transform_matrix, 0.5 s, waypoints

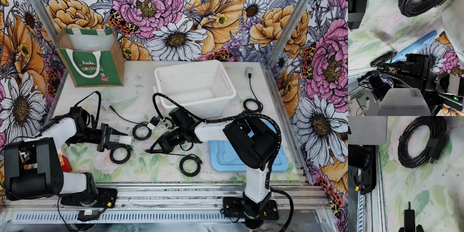R 187 85 57, -33 82 -47, 68 -14 -72, 8. L 200 196 111, 18 -88 -45, 85 -9 52, 34. Camera -162 -7 844, 55 2 -83, 6 -100 2
right matrix: 0.652 0.683 -0.329 0.187 0.558 -0.138 0.819 0.085 0.514 -0.717 -0.471 0.057; gripper: 0.008
left matrix: 0.500 0.848 0.178 0.200 0.471 -0.094 -0.877 0.196 -0.727 0.522 -0.446 0.111; gripper: 0.034

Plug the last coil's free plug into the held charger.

right matrix: 0.735 0.576 -0.358 0.191 0.499 -0.103 0.861 0.093 0.459 -0.811 -0.363 0.105; gripper: 0.000
left matrix: 0.521 0.822 0.231 0.197 0.473 -0.053 -0.879 0.189 -0.710 0.567 -0.417 0.110; gripper: 0.000
